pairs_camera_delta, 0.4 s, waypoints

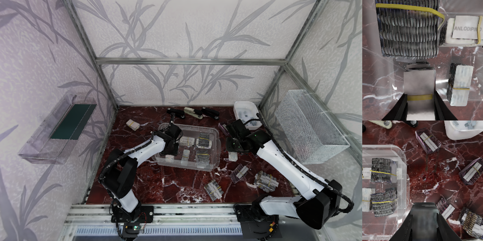R 268 131 794, 5 20 98, 99 11 -8, 31. L -61 180 902, 5 38 93, 99 10 -9, 40. Camera 883, 1 -63 -77

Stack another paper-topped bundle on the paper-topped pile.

R: position x=+0 y=+0 z=+0 grip=-9 | L: position x=-4 y=+12 z=+11 rotation rx=-0.8 ry=-1.1 rz=+0.9 grip=-40
